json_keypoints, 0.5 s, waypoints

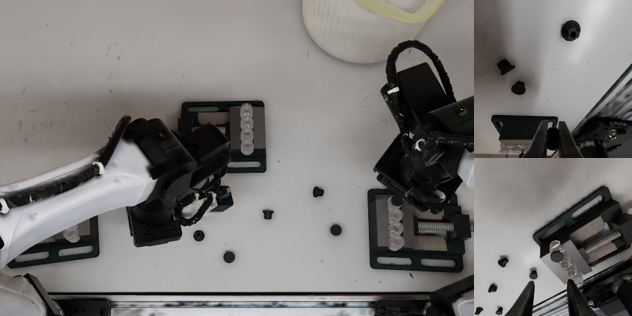R 185 -234 112, 1 -1 -100, -62 -78 0, 32. L 141 142 74, -10 21 -97, -97 -23 5, 10. Camera -34 3 878, 33 1 -94, 0 -100 -1
{"right": {"points": [183.3, -232.8, 231.9, 201.2, -213.8, 111.9, 168.7, -254.4, 111.9]}, "left": {"points": [152.3, 117.2, 190.6, 125.9, 138.9, 74.5, 155.4, 146.0, 73.1]}}

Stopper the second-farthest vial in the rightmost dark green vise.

{"right": {"points": [146.2, -169.2, 257.7, 198.4, -164.1, 146.6, 182.8, -215.0, 149.7]}, "left": {"points": [221.0, 56.5, 231.5, 173.6, 46.5, 121.3, 186.6, 60.8, 116.2]}}
